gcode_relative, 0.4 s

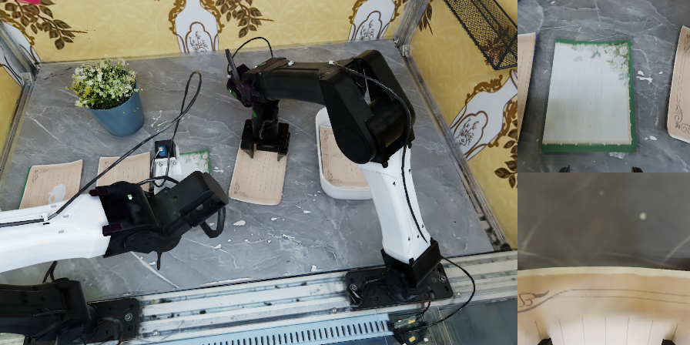R 346 -84 15, -3 -2 -100, -27 -96 2, 64. L 201 102 126, 71 -1 -70, 0 -100 2, 36. Camera -115 -13 702, 51 -6 -86, -12 -99 0

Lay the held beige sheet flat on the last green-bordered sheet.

T1 G91 G1 X-0.9 Y0.1 Z0.2 A-0.2 B0.2 C0.3 S45.5
T2 G91 G1 X0.5 Y0.4 Z-1.3 A0.2 B-0.2 C-0.1 S36.2
